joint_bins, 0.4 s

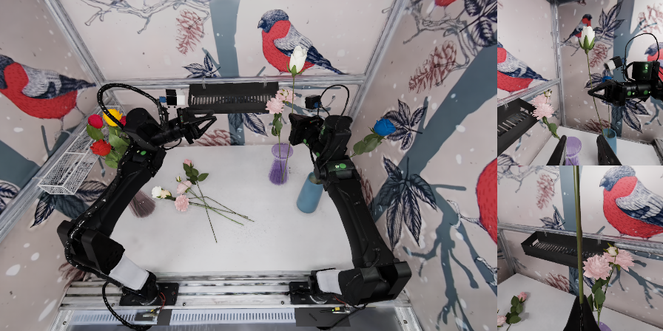R joints 6 76 85 -8 -18 0, 419 -207 464, 91 42 -1, 42 -91 -1, 2. L joints -17 93 95 17 55 -14, 380 43 504, 30 -94 18, -95 -30 -2, 30. Camera -120 -74 871, 64 1 -77, -1 -100 -2

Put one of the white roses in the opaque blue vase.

129 138 165 100 214 118 0 132 87 79 116 84 157 81
